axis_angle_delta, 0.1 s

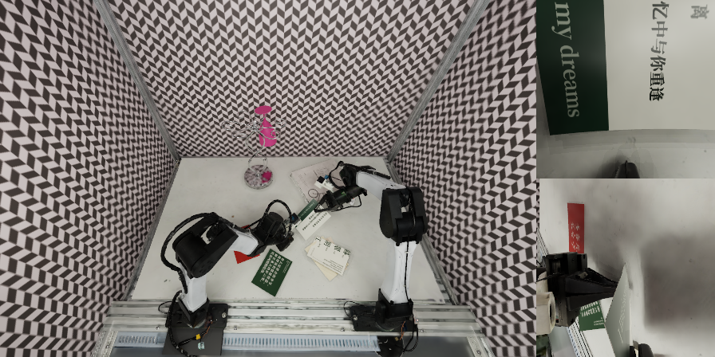R 366 -127 90, -19 78 -59, 33 -52 -79, 1. L 293 -21 13, 40 -64 -65, -84 -55 2, 0. Camera -99 52 871, 63 3 -78, 2 -100 -2

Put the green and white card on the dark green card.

right position: 0.0 0.1 1.8; rotation: 0.87 0.47 -0.16 3.4; gripper: 0.0
left position: 0.4 -0.1 3.2; rotation: -0.70 -0.72 0.00 2.8
